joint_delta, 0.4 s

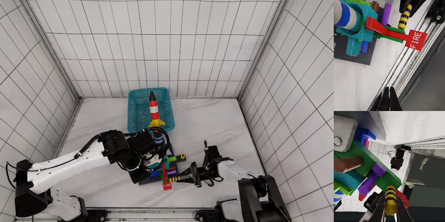R joints 9 75 24 -33 -78 84, 138 -115 121, -14 97 -20, -96 -18 -22, 15. L joints -62 87 84 -76 9 -3, 118 28 202, -7 -24 -97, -86 -48 18, 0. Camera -123 -60 886, 65 0 -76, 0 -100 0

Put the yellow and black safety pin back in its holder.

R442579558284511245488
